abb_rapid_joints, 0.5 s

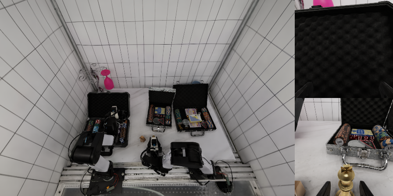R joints 82 124 42 44 79 36, 211 15 35, 99 1 -12, 1 -100 3, 41. L joints -7 90 20 57 -12 2, 392 293 116, 97 10 -22, 8 -99 -8, 93. Camera -117 56 888, 64 0 -77, -2 -100 -1
T_ROB_R: MoveAbsJ [82.1,124.2,42.2,43.9,79.0,36.3], vmax, fine, tool0;
T_ROB_R: g_MoveTo 41.1;
T_ROB_L: MoveAbsJ [-6.6,90.1,19.6,56.9,-12.4,2.2], vmax, fine, tool0;
T_ROB_L: g_MoveTo 92.6;

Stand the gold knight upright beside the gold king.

T_ROB_R: MoveAbsJ [87.9,107.2,52.9,-19.2,79.4,72.5], vmax, fine, tool0;
T_ROB_R: g_MoveTo 42.2;
